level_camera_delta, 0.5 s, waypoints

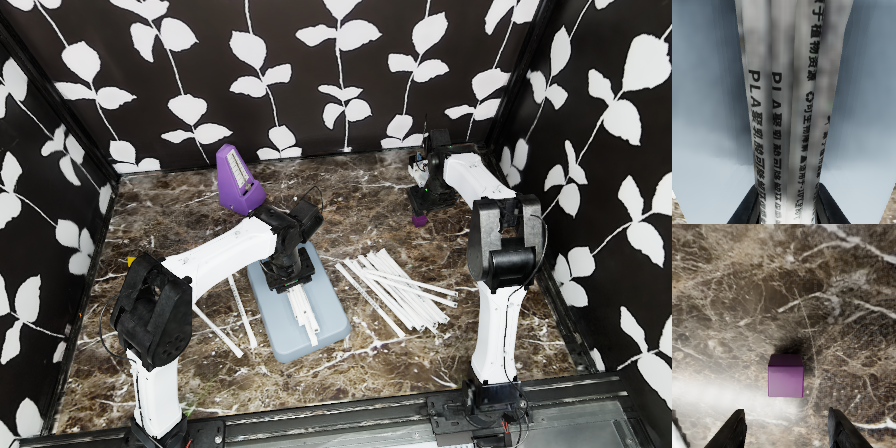R 203 806 604, -7 97 22, 96 0 29, 53. L -121 809 396, 1 100 2, 92 -2 40, 33. Camera 879, -2 82 57, 100 3 0

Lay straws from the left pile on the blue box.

R500500500500500500499 L497510495497500502513
